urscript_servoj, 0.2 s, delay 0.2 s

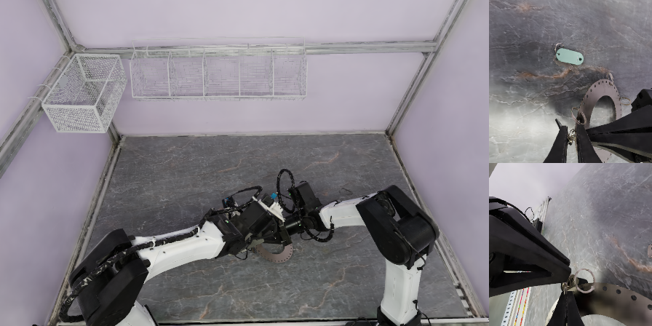R joints 29 113 52 4 -67 -9, 251 12 69, -26 91 -33, 74 -3 -68, 2. L joints -52 90 55 -29 -16 -69, 253 47 85, 45 -17 -88, 26 -92 31, 8. Camera -119 62 871, 64 -1 -77, -2 -100 0
servoj([0.5096, 1.9722, 0.9112, 0.0723, -1.1729, -0.1489]) # right
rq_move(250) # right
servoj([-0.9112, 1.5771, 0.9597, -0.5059, -0.2773, -1.2014]) # left
rq_move(231) # left

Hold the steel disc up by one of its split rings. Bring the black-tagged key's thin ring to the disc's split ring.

servoj([0.5107, 1.9722, 0.9112, 0.0730, -1.1730, -0.1489]) # right
rq_move(255) # right
servoj([-0.9084, 1.5813, 0.9697, -0.5216, -0.2594, -1.1973]) # left
rq_move(232) # left
